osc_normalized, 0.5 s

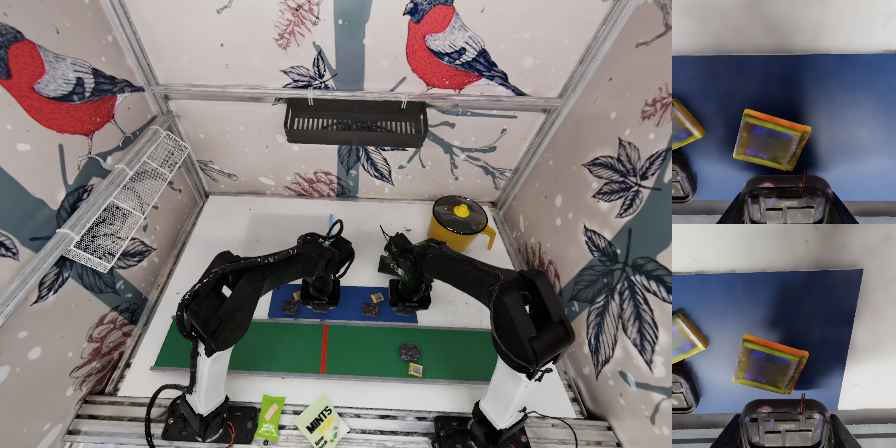R 286 -157 44, -3 -1 -100, -3 -100 1, 49. L 286 76 34, -2 1 -100, 0 -100 -1, 49. Camera -82 29 809, 66 2 -75, 4 -100 1

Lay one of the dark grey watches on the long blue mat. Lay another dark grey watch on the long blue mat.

[0.008, 0.010, -0.106, 0.006, -0.006, -0.006, 0.17, -0.005, 0.009, -0.064, 0.000, 0.003, 0.001, 0.16]
